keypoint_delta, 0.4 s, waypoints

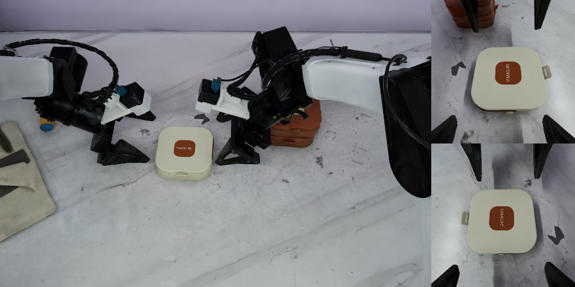R 9 661 501, -67 75 0, 4 3 100, 94. L -137 676 516, 82 57 0, -3 4 -100, 92. Camera 724, -1 80 59, 100 1 0

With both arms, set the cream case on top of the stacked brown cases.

R497507502501502508503500499 L500499496506483486508495496
